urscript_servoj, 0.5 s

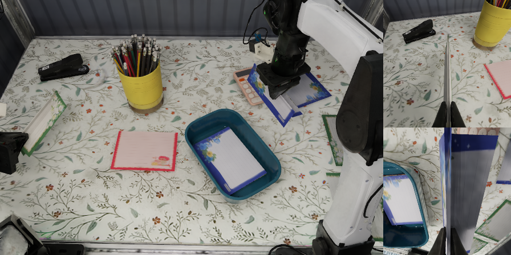R joints 12 110 100 -78 1 -15, 360 -223 154, 3 0 -100, 47 -88 1, 5. L joints 45 45 24 -28 48 41, 234 359 143, 83 -23 -50, -26 -97 1, 4. Camera -129 -41 704, 57 3 -82, 2 -100 -2
servoj([0.2150, 1.9158, 1.7463, -1.3643, 0.0105, -0.2582]) # right
rq_move(239) # right
servoj([0.7818, 0.7802, 0.4162, -0.4936, 0.8431, 0.7069]) # left
rq_move(244) # left

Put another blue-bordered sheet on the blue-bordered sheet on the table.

servoj([0.0788, 2.1459, 2.0332, -1.4566, 0.0116, -0.3884]) # right
rq_move(255) # right
rq_move(255) # left
